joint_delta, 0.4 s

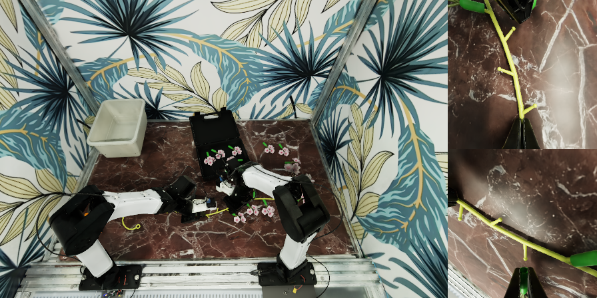R joints 29 101 61 -53 -18 -11, 223 -121 31, -21 24 -95, 61 -73 -32, 9. L joints -45 100 49 -11 22 38, 215 -2 14, 2 -56 -83, -100 -3 0, 4. Camera -99 -74 880, 60 -2 -80, -2 -100 1

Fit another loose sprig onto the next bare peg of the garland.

R501519501504497506494 L501510491469486501496
